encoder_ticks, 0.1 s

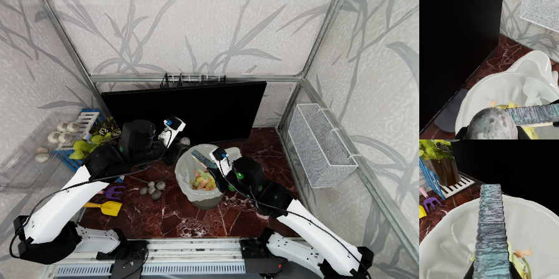R joints 47 52 61 -33 0 0, 211 -78 338, 63 67 -39, 73 -69 0, 23. L joints -48 78 101 -51 -1 1, 258 24 422, 60 -64 -48, -73 -68 -3, 38. Camera -122 -65 894, 65 -1 -76, -1 -100 0
2585,2634,2739,1674,2045,2050,23,1506,2938,3192,1464,2040,2054,38

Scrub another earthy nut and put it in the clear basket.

2585,2634,2738,1674,2045,2050,0,1500,2832,3159,1342,1812,1910,0
